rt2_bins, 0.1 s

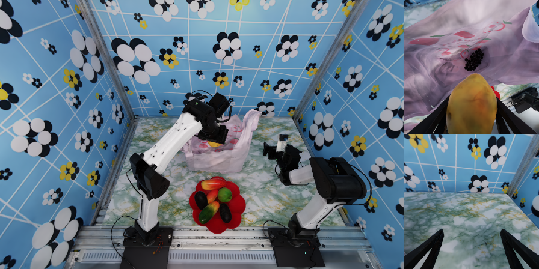R 423 -312 115, 97 -2 -24, -2 -100 2, 92. L 325 19 278, 29 -26 -92, -37 -92 14, 65. Camera -136 78 842, 65 0 -76, 0 -100 0

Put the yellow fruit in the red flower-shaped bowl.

0 128 128 128 128 128 128 0 118 124 125 129 132 128 104
